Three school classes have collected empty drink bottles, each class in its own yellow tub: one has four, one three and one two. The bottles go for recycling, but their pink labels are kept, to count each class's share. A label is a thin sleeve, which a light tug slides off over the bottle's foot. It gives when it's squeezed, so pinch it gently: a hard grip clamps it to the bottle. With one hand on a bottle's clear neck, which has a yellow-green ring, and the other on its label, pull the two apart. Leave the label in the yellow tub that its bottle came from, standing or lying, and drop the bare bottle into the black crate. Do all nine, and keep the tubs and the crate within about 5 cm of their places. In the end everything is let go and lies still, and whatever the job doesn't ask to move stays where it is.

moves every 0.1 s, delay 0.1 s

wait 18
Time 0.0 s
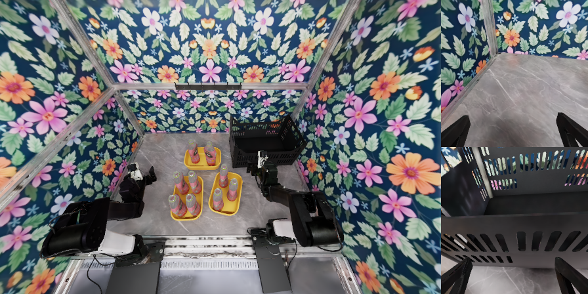C552 R556677368487538591599510510093 L394674353476521595597501524092

R500503493495502499462 L507505500496507500495
R501507486490504498462 L513510499492514500495
R498495479489506497479 L522502498490521500495
R494483474490506497500 L528488498490525501500
R492469472492506497500 L536468501493527502500
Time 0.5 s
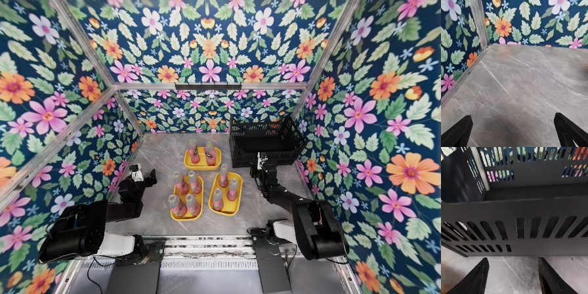C552 R556677363491545589599508506055 L397677352487530595599501514087

R493461472493508496500 L540459502494527502500
R493457468494509496500 L545456500494527502500
R493457464494510496500 L548456497493528502500
R495455460495511496500 L552453495493528502500
R496452458496512496500 L553449494494528503500
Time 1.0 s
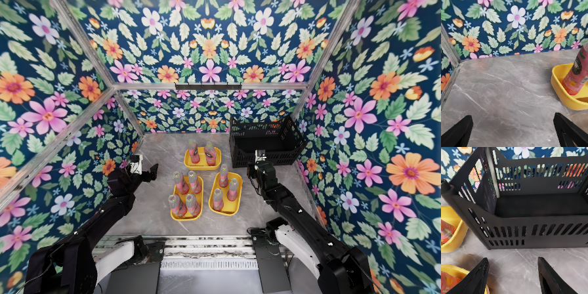C552 R548657352494545589600505504055 L410657354514532594599504484086

R495453456498512497500 L554448491495528503500
R496454455500512498500 L553447489495528503500
R499466460501512499500 L547454487495525503500
R503474466501511499500 L542459487496522503500
R504480471502511499500 L538466487495520502500
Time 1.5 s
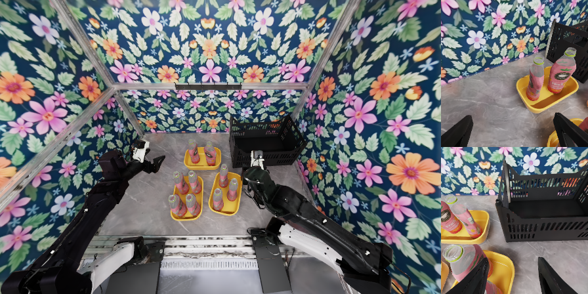C552 R537637336494544590600506503055 L428635354540535585589507455086

R508485481502510499500 L527480490495515501500
R504489484502508500500 L527478490496515501500
R501491483503506500500 L529474488497517502500
R493489478504503502500 L535463488498519502500
R498490485503504501500 L527469489500515501500
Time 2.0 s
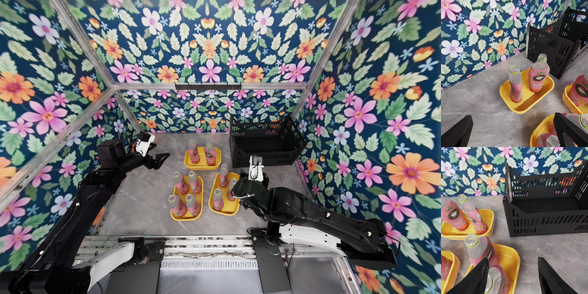C552 R533633326495543590600507502055 L438626352553540574580505440086

R500493487503504501500 L527471487499516501500
R499496486503503501500 L528473486498517501500
R492497482504500501500 L533466487498520502500
R490504481504498500500 L535461484499522501500
R490510481504498499500 L535462481499523501500
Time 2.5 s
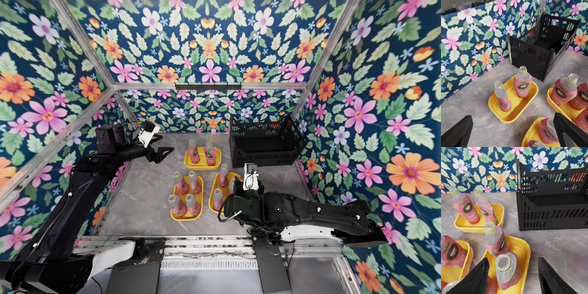C552 R526634319490544589599509507055 L448613351565542564568507427086

R493511484504498499500 L531470480498521501500
R499518487504496495500 L528475481498520501500
R505520491504495493500 L524479482498518501500
R507519492504495492500 L521480485499516501500
R505513494504495494500 L518482485500514500500
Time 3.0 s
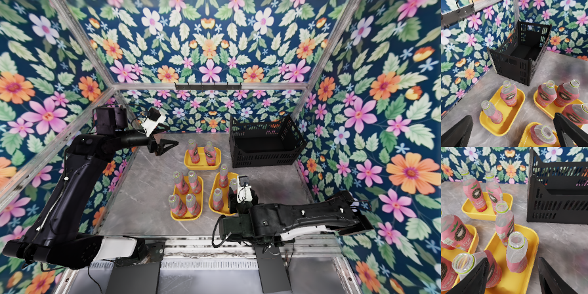C552 R521643312484545588599505515055 L458602350576543549551508414086

R504506497504497496500 L513487485500511499500
R504501500504499497500 L511489487500511499500
R504497501504500498500 L511488489500511499500
R504497502504500498500 L512486491501512499500
R505497502504500498500 L512488489501512499500
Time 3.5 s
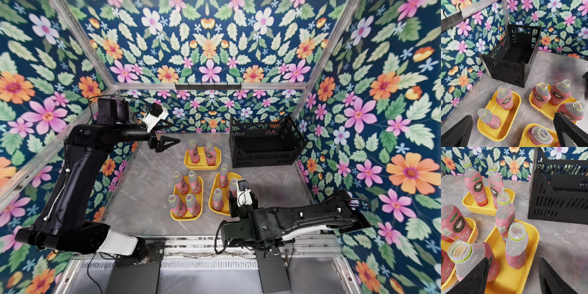C552 R521646310482545587598503519055 L461597349579544543543509410086

R505497502504500497500 L510490487501510499500
R505497502504500497500 L507495489501511499500
R504497502503500497500 L504498491501512499500
R504498502502501498500 L503498493501512499500
R503499501 L502498492500510499500
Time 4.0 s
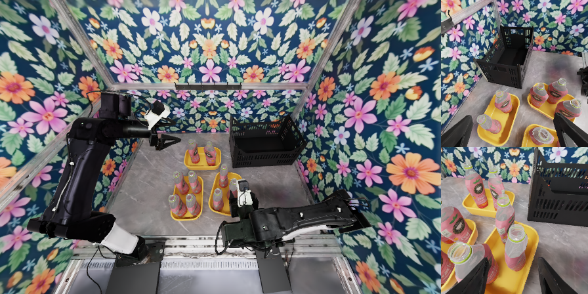C552 R522645310482543589598502519055 L463597349583544535533512406086

L501496490500507498500
L501494489500505497500
L502493489500504497500
L502493490500504497500
L501494491500503498500
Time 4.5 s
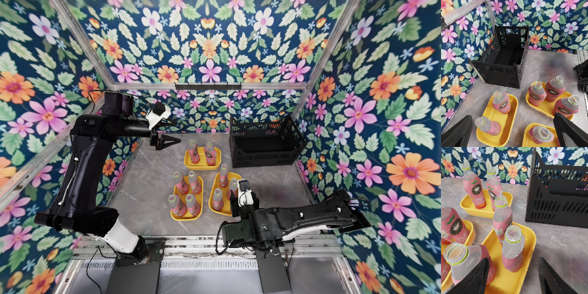C552 R522645310483542589598501518055 L463597349584544532530511405086

L500494493
L500495495
L500495497
L500497498
L500497499
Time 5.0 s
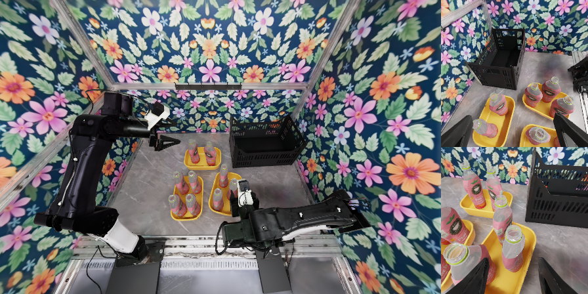C552 R522645310483542589598501518055 L464596347585543529528510404086

L500497499
L500497499
hold
hold
hold
hold
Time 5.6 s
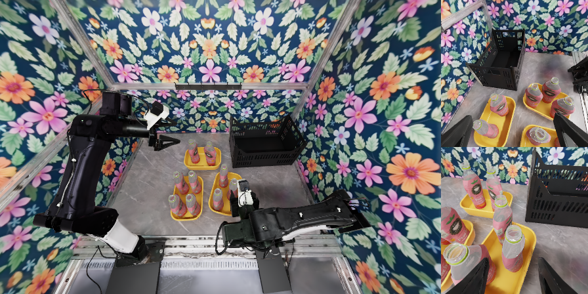C552 R522645310483542589598501518055 L464595347585543530528511405086

hold
R493501502500498501500
R487501505500496501500
R484504513500495501500
R485508520501495501500
R486514525500495501500
R484516527500494502500
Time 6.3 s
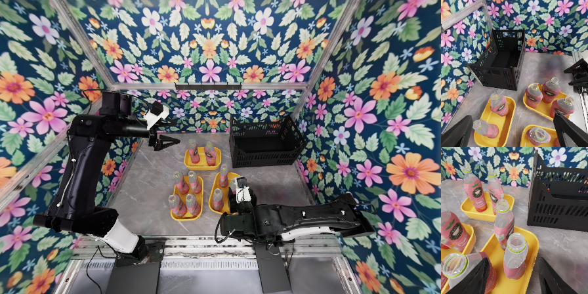C552 R521646315482541590598501519055 L464595347585543530528511405086

R484517525500495502500
R485516523500495502500
R486512517499495503500
R488510513499496503500
R490508510499496503500
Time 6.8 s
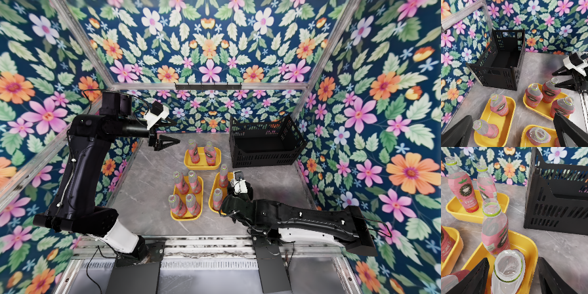C552 R521654325485541590599498517055 L464595347585543530528511405086

R493509509499497502500
R494507506499497502460
R492505503499497503460
R492503501499497504464
R493502500499497504473
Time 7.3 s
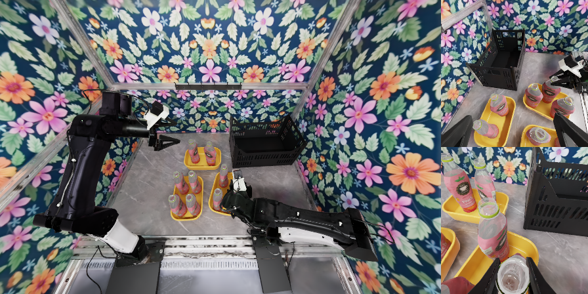C552 R521656327486542590599497517029 L464595347585543530528511405086

R493502500499497504473
R494502500499497503473
R495502500499498503490
R496502499499498503490
R499499498498499500490
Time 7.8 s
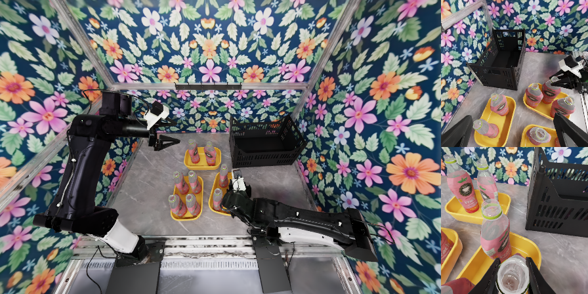C552 R520656327484541590598499518028 L463595347585543530528511405086

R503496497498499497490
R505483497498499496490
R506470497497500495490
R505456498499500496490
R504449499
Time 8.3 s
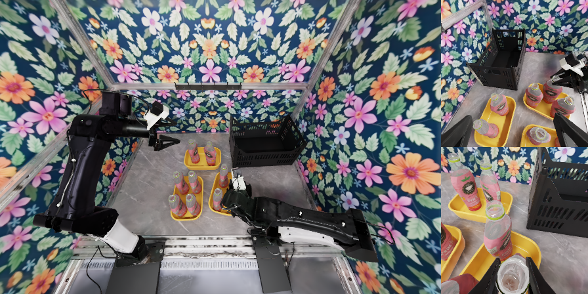C552 R519651327482544588598498521028 L463595347585543530528511405086

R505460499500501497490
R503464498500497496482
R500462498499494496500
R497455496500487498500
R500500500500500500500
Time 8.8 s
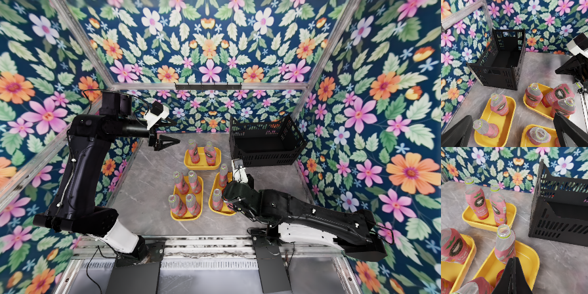C552 R518635326477544587597501525000 L463595347585543530528511405086

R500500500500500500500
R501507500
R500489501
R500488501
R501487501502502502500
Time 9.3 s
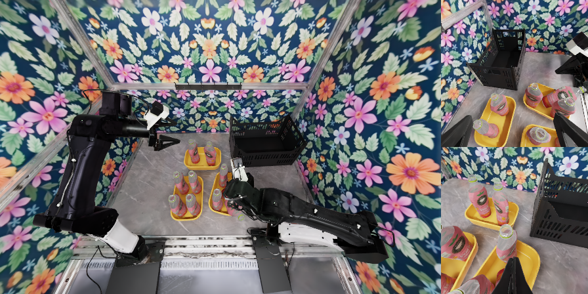C552 R517636326476546586596500527000 L463595347585543530528511405086

R501487501502502502500
R499485500503497498540 L500500499501499501500
R497486499504493493540 L501500498502497502500
R495489497505487487540 L501500495502496503500
R493489495506483483515 L503499492503495504500
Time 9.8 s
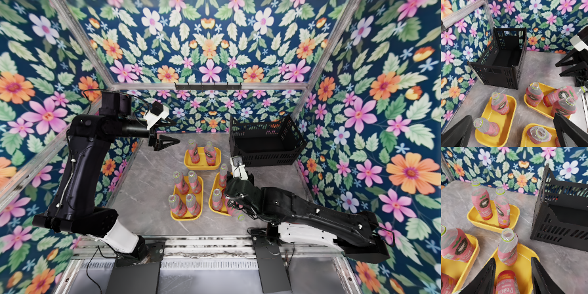C552 R517634327474544586595498530043 L463596347584544532530512405086

R492487494506480481508 L505499489504495504500
R492484494507479481500 L505501489504495505500
R493485493507479481500 L505502488505494505500
R495488493507479480500 L505502488506493506500
R497490493507479479500 L505503486506493506500
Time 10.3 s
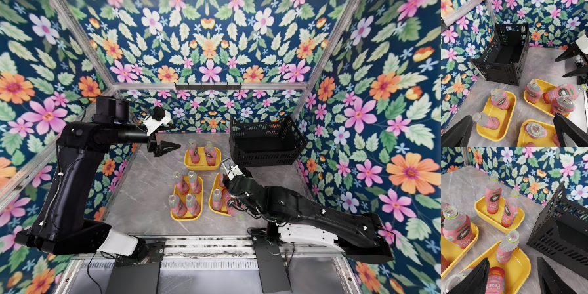C552 R513630324464545582583476550054 L465595340580548537533517407086

R498491492507479479500 L505502486507493506500
R498493491507478479500 L504502487508493506500
R498493491507478479500 L503504487508493506500
R499494491507478479500 L502504488509493506500
R499495490507479479500 L502504489509493505500
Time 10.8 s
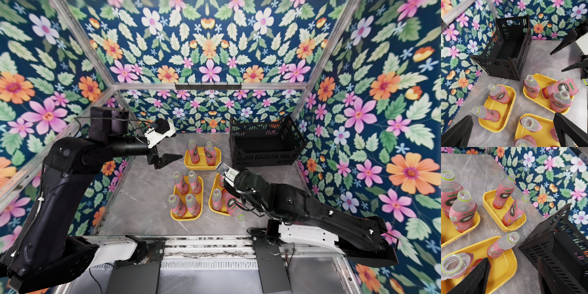C552 R512627322456549575561455565054 L467596330574551544536526410086

R500496489507479479500 L501503490509493505500
R500498489507479479500 L501503491509493505500
R501499490507479478500 L500504491510493505500
R501500490506479478500 L499505492510493504500
R501501489506479478500 L498505492510494504500
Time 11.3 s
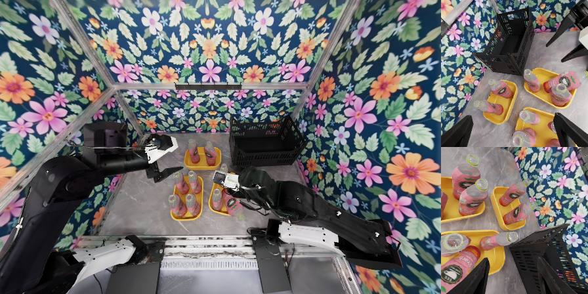C552 R512624319450554568532438572054 L468598320568553551536536414086

R501502489506479479500 L498503494510494504500
R501505488506479478500 L499503494511494504500
R502506488506479478500 L499504495511494504500
R503506487506479479500 L497505495511494504500
R504506487507478479500 L496504496511494503500
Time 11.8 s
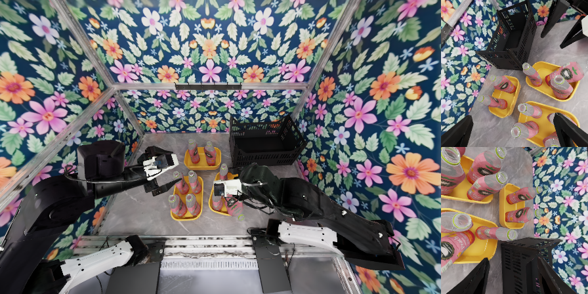C552 R513624315448561560496428570054 L467601312563552558534548420086

R504507486506478479500 L496504496511495503500
R504507486506479479500 L496504496511495503500
R504509485506479479500 L496504496511495504500
R505511484506478479500 L496504497511495504500
R506513483506478479500 L497504498510496504500
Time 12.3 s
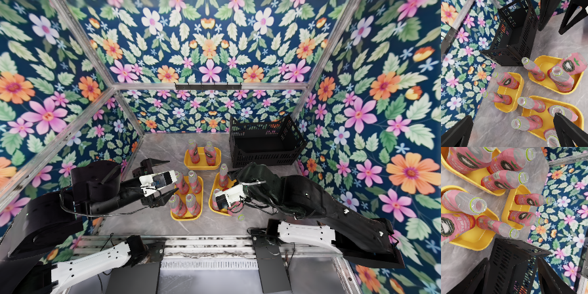C552 R514625311450568554467427560054 L465604306560550563532557424086

R506513483506478480500 L497504498510496503500
R507514482506478480500 L498504499509497503500
R507515482506478479500 L498504499509497503500
R509516482506479479500 L500503499508498502500
R510518483506479479500 L503503497507499502500
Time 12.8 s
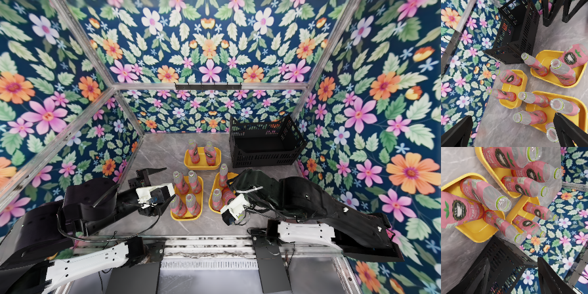C552 R515629305452574547438434542054 L463607301558547566528565429086

R512519483507480479500 L504501500505499501500
R514522484507480479500 L503499504504498500500
R517526483507480478500 L503501507503497500500
R520531484507481477500 L504501506503498500500
R521533483507481476500 L504501506502498500500
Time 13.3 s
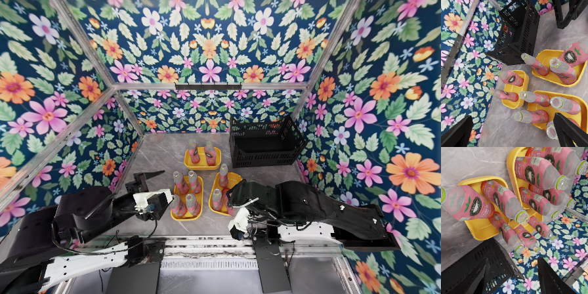C552 R516635298456581540418446519054 L462606299558546567527567431086

R523534483508481476500 L504501506502498499500
R525535482508481478500 L504499505
R527536483508482478500 L504499504
R527534485507484480500 L502498502
R526530489507486482500 L502499501
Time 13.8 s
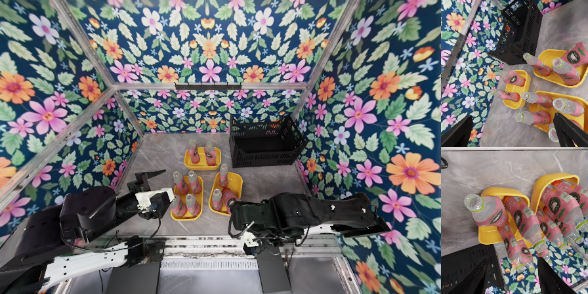C552 R521646289464586535407464493054 L463607300558544569528568433086

R524526492506489484500
R521522496506491486500 L501502500
R519519498505493487500 L501503500
R519517499505494489500 L500502499
R518515500505495489500
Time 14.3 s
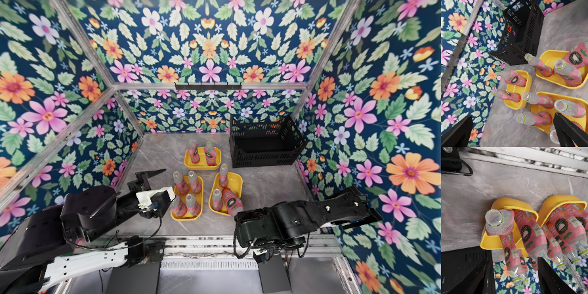C552 R525652285468589533406474479054 L463606300557543570529569433086

R518515500505496490500
R518514501505497490500
R518515502505497490500
R518514503505497490500
R516511504505498491500
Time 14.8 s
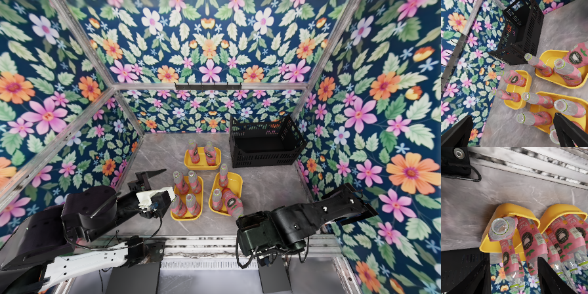C552 R527656282469589533406478473054 L463607300557544569529569433086

R515509505505499492500
R514507506504500493500
R514507507504500493500
R514507507504500493500
R514507507505500492500
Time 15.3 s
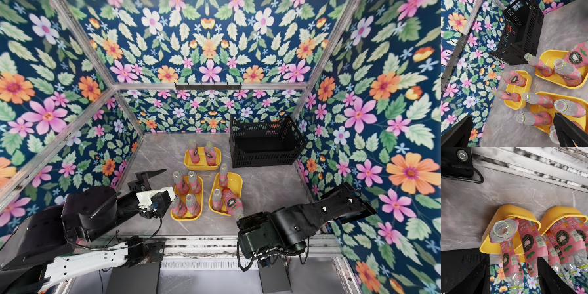C552 R528656282470590533407479471054 L463607300557544569529569433086

R511506506504500493500
R507503504503500496500
R504502502502500497500
R502501501
hold
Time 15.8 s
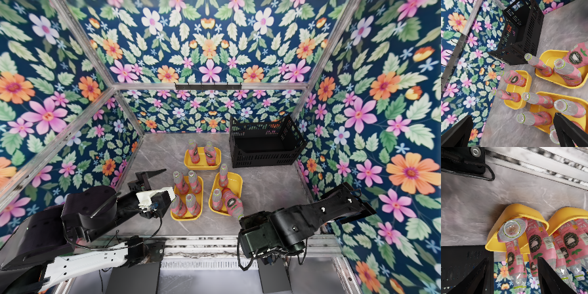C552 R531658283475590536405485471054 L463607300557544569529569433086

hold
hold
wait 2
R491509500501497503500
R484518500504495505500
R480529505504494505500
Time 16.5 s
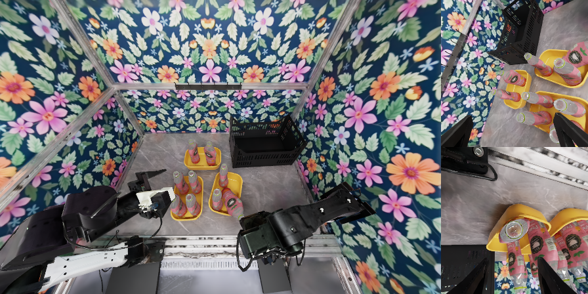C552 R531660284476590537405487470054 L463607300557544569528569433086

R477532508503493506500
R479521507502494506500
R482517508501496505500
R484516509500497505500
R490516510500499503500
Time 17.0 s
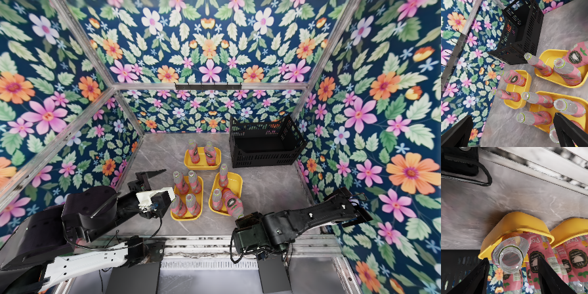C552 R527672287475588540407489466054 L463607300557544569529569433086

R492513507500499502500
R492507503499499503500
R494507503
R495505502498499502460
R495502500498499502460
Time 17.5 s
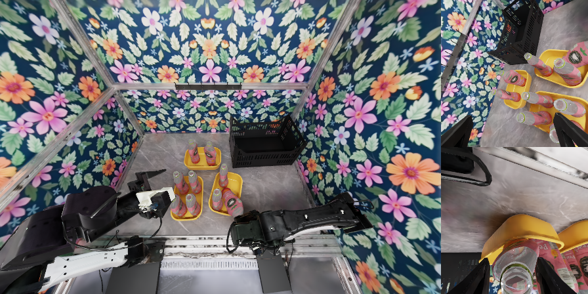C552 R527677290477588542406490468045 L463607300557544569529569433086

R494499498498498502464
R494499498498498502474
R494499498498498502474
R494499497498499502474
R495499497498499502490
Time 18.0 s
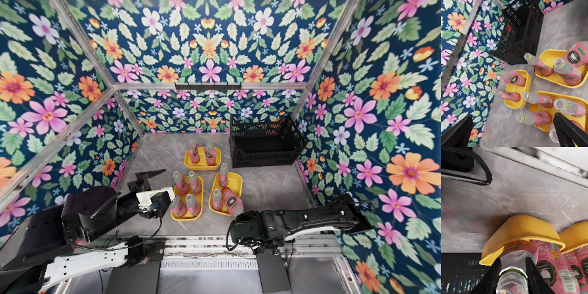C552 R527678291477588542406490468027 L463607300557544569529569433086

R496498497
R497498498
R498498499
R504493498499501499490
R510489498500502498490
R514476495500502497490
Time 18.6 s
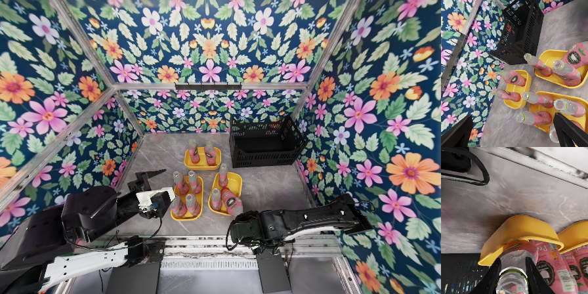C552 R527677290476588541406490467027 L463607300557544569529569433086

R516465494500503497490
R513460494500504500490
R511462496501505501490
R510475499501510503490
R508483502501514505490
